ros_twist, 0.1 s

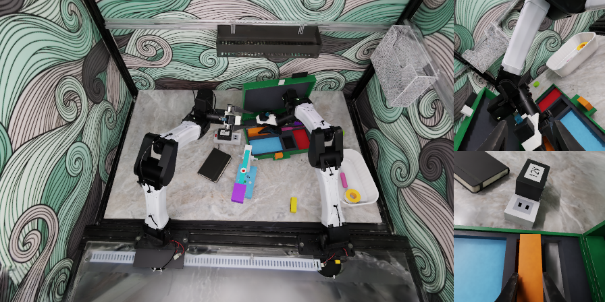R 489 -75 52, -4 79 -61, 97 19 17, 24. L 406 -13 231, -3 -100 -8, -74 8 -67, 45. Camera -159 45 956, 50 3 -86, 3 -100 -1

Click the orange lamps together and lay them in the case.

right_twist: {linear: {x: -0.003, y: 0.005, z: 0.005}, angular: {x: 0.05, y: 0.01, z: 0.00}}
right_gripper: {position: 0.011}
left_twist: {linear: {x: 0.000, y: 0.000, z: 0.000}, angular: {x: 0.00, y: 0.00, z: 0.00}}
left_gripper: {position: 0.046}
